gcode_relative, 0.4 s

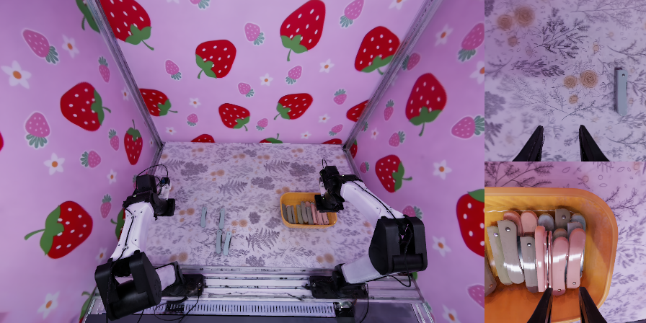R 282 -300 94, 12 -13 -98, -3 -99 12, 25. L 261 368 126, 36 -1 -93, -1 -100 1, 34. Camera -104 52 895, 63 1 -78, 1 -100 0

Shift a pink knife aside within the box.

T1 G91 G1 X1.2 Y-8.4 Z-13.7 A0.1 B0.1 C-0.1 S25.0
